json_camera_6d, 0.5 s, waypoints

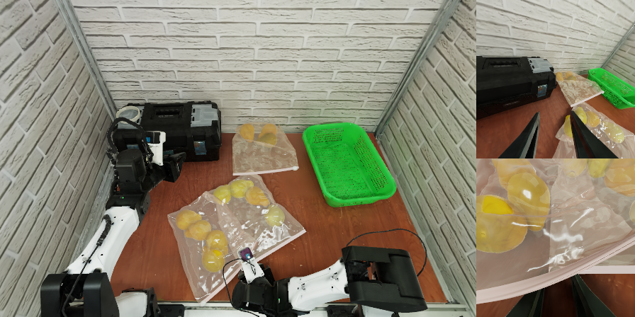R 28 352 840, -33 -10 94, 88 -38 27, 36. L -190 -10 819, 41 -50 76, 91 14 -39, 43. Camera 887, 0 -63 -77
{"right": {"position": [0.028, 0.352, 0.840], "rotation": [-0.327, -0.921, -0.213, 0.885, -0.378, 0.273], "gripper": 0.036}, "left": {"position": [-0.190, -0.010, 0.819], "rotation": [-0.084, -0.856, -0.510, 0.908, 0.145, -0.393], "gripper": 0.043}}

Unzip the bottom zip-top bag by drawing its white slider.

{"right": {"position": [0.023, 0.353, 0.841], "rotation": [-0.330, -0.924, -0.194, 0.881, -0.375, 0.287], "gripper": 0.036}, "left": {"position": [-0.190, -0.010, 0.819], "rotation": [-0.084, -0.856, -0.511, 0.908, 0.145, -0.393], "gripper": 0.044}}
